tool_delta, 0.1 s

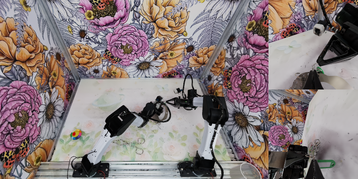R 254 820 573, -95 20 22, 26 93 25, 1. L 205 813 559, 70 16 70, 71 0 -71, 2. Camera 886, 0 76 65, 100 0 0

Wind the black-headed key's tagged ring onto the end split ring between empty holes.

R505488500505509505499 L507496502502507500498
